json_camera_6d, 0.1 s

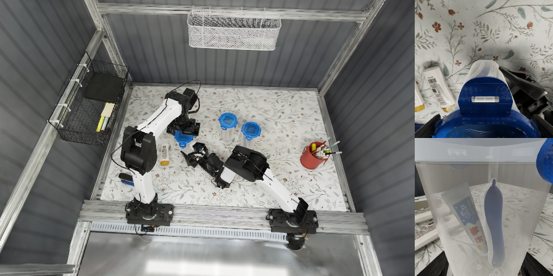R -94 50 1083, -71 -59 38, 70 -62 35, 71. L -104 -16 1009, 1 50 87, 99 9 -6, 95. Camera 1001, -1 -50 -86
{"right": {"position": [-0.094, 0.050, 1.083], "rotation": [-0.032, -0.515, -0.857, 0.701, -0.623, 0.348], "gripper": 0.071}, "left": {"position": [-0.104, -0.016, 1.009], "rotation": [0.113, -0.864, 0.491, 0.994, 0.094, -0.064], "gripper": 0.095}}

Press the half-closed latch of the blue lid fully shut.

{"right": {"position": [-0.094, 0.049, 1.083], "rotation": [-0.030, -0.516, -0.856, 0.701, -0.621, 0.350], "gripper": 0.030}, "left": {"position": [-0.105, -0.033, 0.979], "rotation": [0.113, -0.854, 0.508, 0.994, 0.096, -0.060], "gripper": 0.096}}
